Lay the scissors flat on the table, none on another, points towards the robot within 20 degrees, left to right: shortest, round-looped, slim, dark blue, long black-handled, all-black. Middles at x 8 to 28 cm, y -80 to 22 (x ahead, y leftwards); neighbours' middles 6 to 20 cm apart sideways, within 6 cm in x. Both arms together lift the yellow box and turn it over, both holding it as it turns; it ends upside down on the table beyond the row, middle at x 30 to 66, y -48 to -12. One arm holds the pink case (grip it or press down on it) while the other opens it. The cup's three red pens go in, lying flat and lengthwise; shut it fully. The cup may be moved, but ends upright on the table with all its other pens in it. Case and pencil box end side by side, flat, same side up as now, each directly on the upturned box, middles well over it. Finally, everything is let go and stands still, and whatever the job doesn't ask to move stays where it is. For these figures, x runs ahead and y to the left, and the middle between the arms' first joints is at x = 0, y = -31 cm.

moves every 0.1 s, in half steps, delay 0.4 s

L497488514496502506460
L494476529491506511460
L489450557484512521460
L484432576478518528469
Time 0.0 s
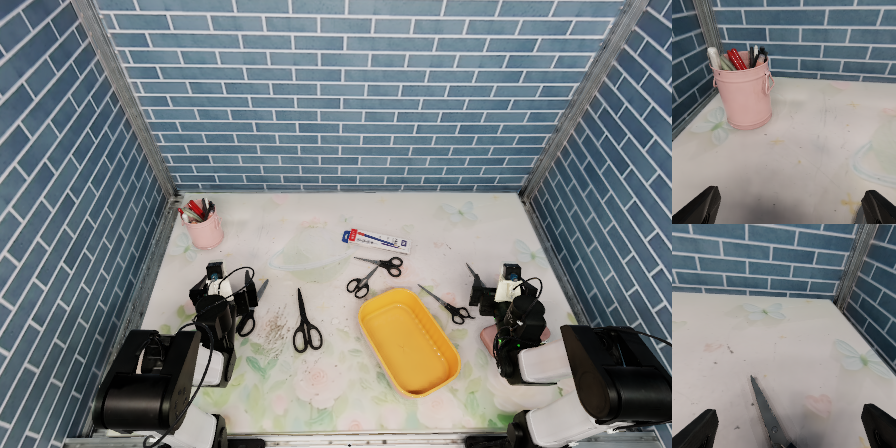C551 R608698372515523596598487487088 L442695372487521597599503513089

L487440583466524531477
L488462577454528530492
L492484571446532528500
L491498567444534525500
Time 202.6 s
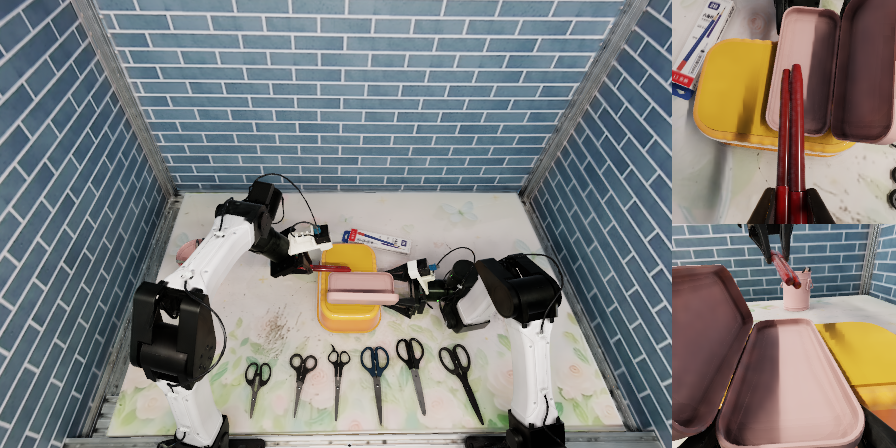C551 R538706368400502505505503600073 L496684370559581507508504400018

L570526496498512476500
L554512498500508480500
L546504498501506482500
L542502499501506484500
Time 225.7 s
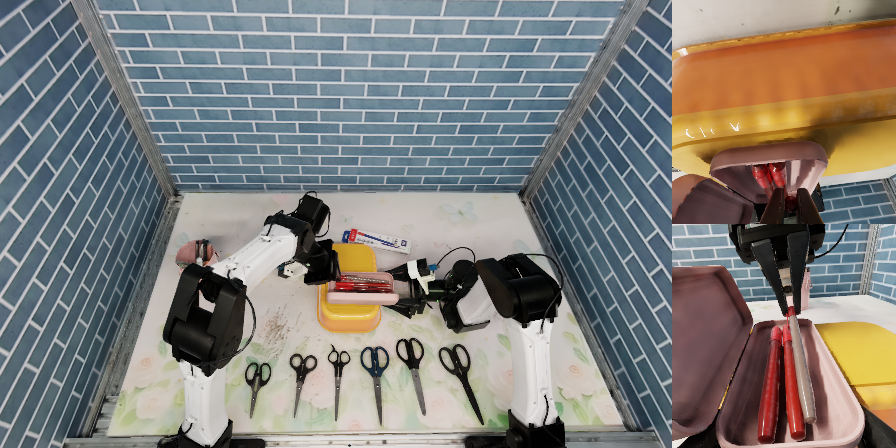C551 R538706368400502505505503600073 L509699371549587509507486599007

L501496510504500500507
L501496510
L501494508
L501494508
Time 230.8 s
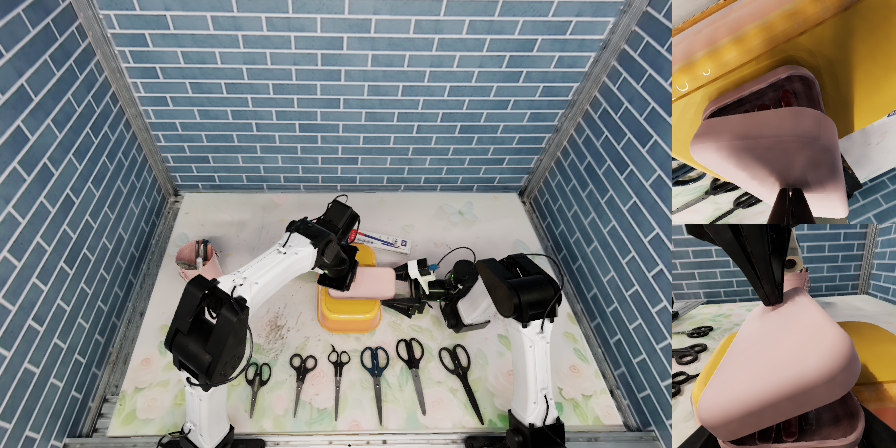C551 R539706369400502505505503600073 L517694367539590519535466587000

L503516510
L500516506
L498514502
L498512500
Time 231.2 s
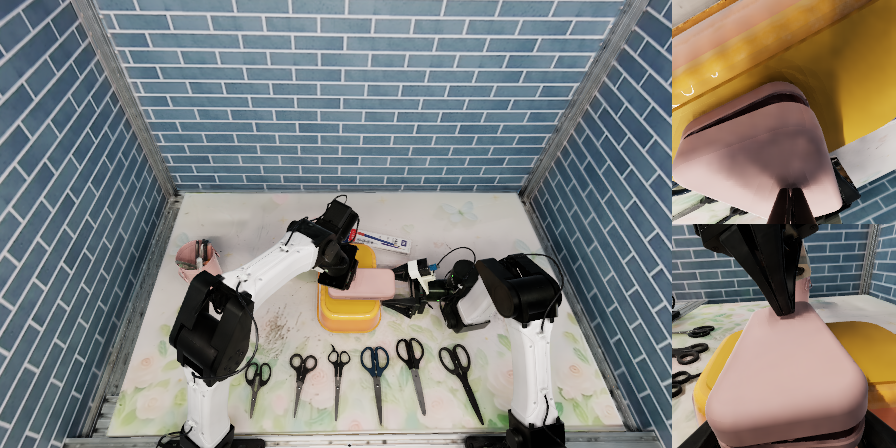C551 R539706369400502505505503600073 L518696369539590520535465587000

L498512498
L496512496
L496510496
L498508496
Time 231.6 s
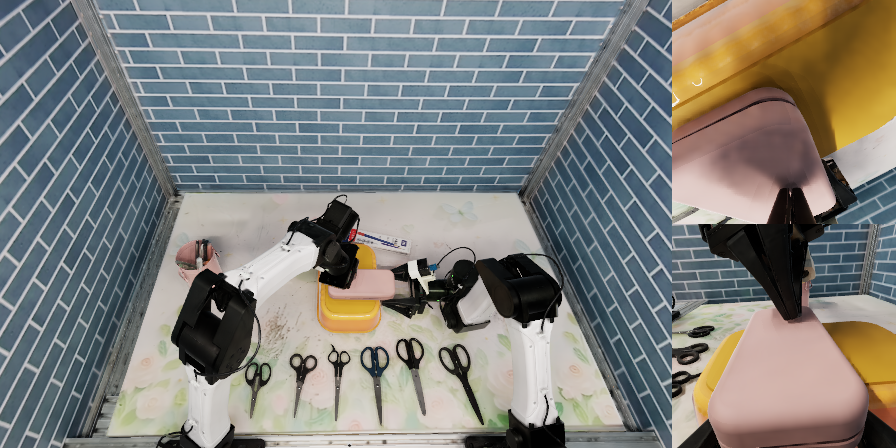C551 R539706369400502505505503600073 L518697371540589521535464586000

L496508496
L496508494
L496508494
L496506494
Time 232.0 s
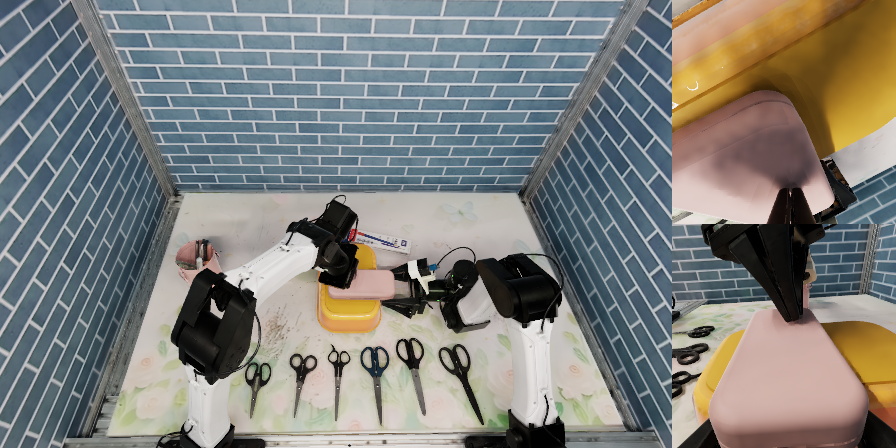C551 R539706369400502505505504600073 L518697371541589521535463586000

R500498502502500500515 L496506494
R500498502502500500515 L496506494
R500498502500500500510 L498504494
L498504494
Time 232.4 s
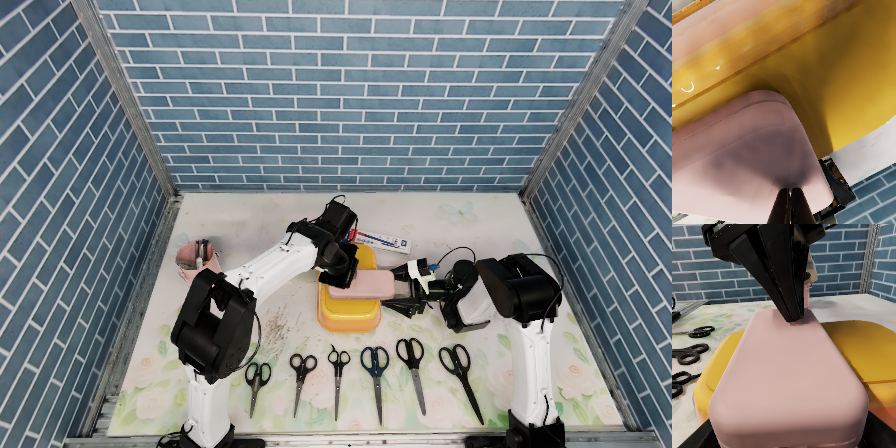C551 R539706369400502505505504600073 L519697371542588521535463586000

L498504494
L498504496
L498502498
L498502498
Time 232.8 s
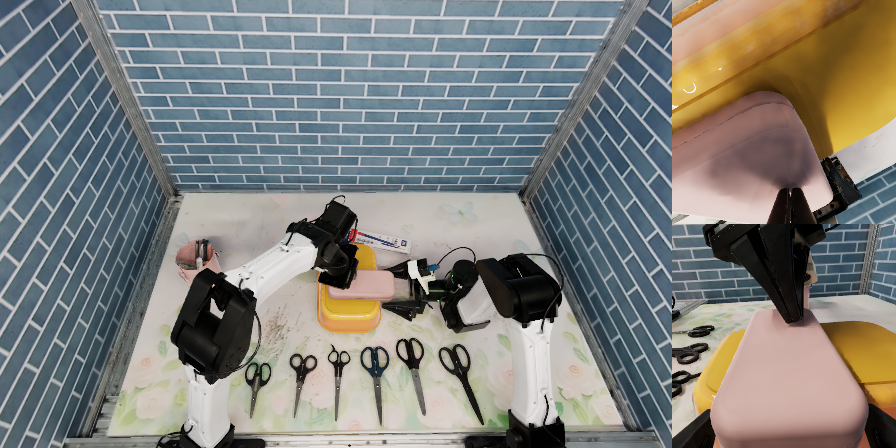C551 R539706369400502505505503600087 L518698371542588521535463586000

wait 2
R510498499 L498472498
R518498499 L498442498
R518496497 L498436500
R524496496 L493420511504500496540
R528494494 L483418513506500494540
R529492492 L457420511507500493540
R527490490 L439418513509500491540
R523490486 L433416511511502491540
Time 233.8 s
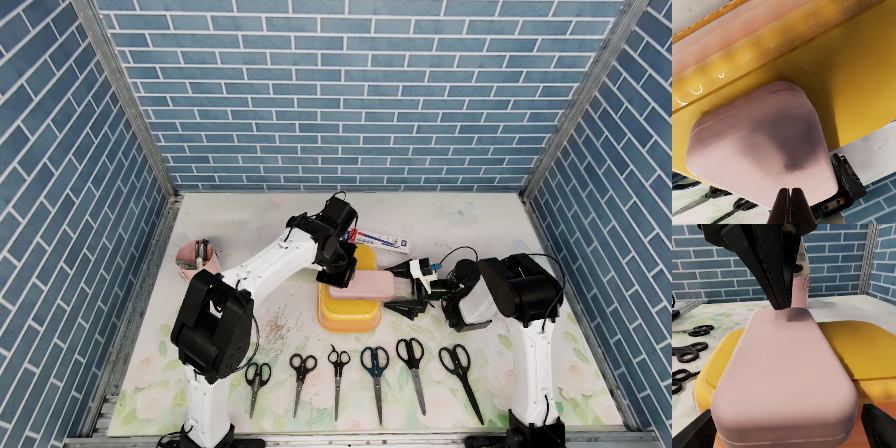C551 R540706369400502505505503600087 L517694369539591517536468588008

R521488486 L430428508513504489523
R523488486 L432448505515506489508
R523488488 L434466503513508489500
R515460489 L448482506513508489500
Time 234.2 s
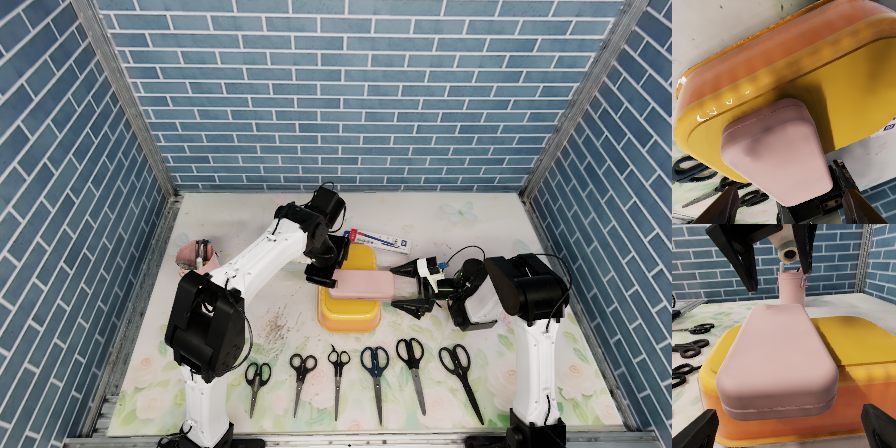C551 R545706370400502506506504600087 L508690370536592515535472589073

R507432489 L467490511517508489500
R501418490 L483490513519508486500
R501432492 L500474520521506486500
R501460490490498499500 L510456529523506486500
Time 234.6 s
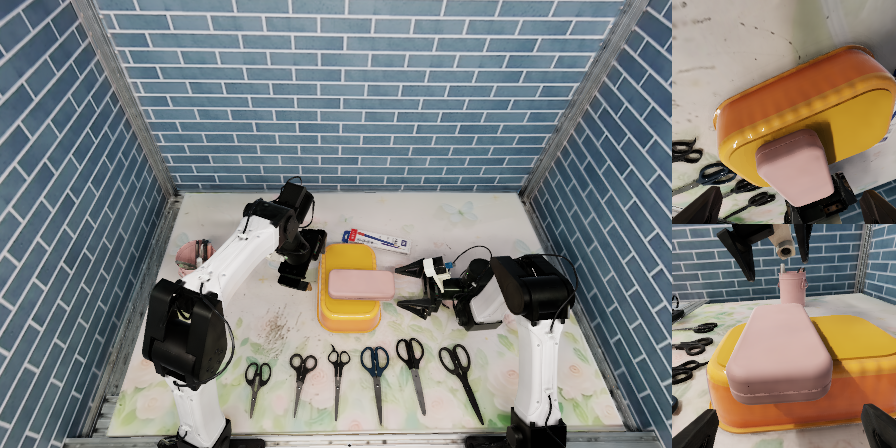C551 R548705369400502506506504600087 L494688369535592514534473590087

R500484496485500493495 L514448529523504486500
R500492504485500489495 L514448527523504488500
R500486520489502483494 L514448525521502488500
R499486534490504477494 L514448525521502488500
